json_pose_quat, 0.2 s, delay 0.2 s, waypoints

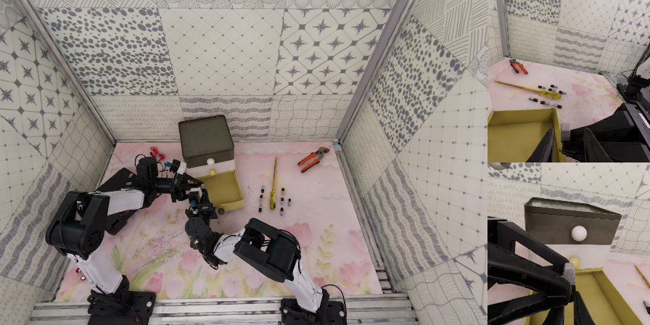R 335 74 158, 100 6 -3, 6 -99 13, 10. L 346 90 181, 3 -100 -6, -98 -5 21, 31. Camera -91 -79 908, 61 2 -79, 4 -100 1
{"right": {"position": [0.335, 0.074, 0.158], "rotation": [0.024, 0.713, 0.068, 0.697], "gripper": 0.010}, "left": {"position": [0.346, 0.090, 0.181], "rotation": [0.526, 0.574, -0.448, 0.441], "gripper": 0.031}}

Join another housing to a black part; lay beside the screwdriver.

{"right": {"gripper": 0.000}, "left": {"position": [0.352, 0.115, 0.191], "rotation": [0.502, 0.600, -0.422, 0.459], "gripper": 0.032}}
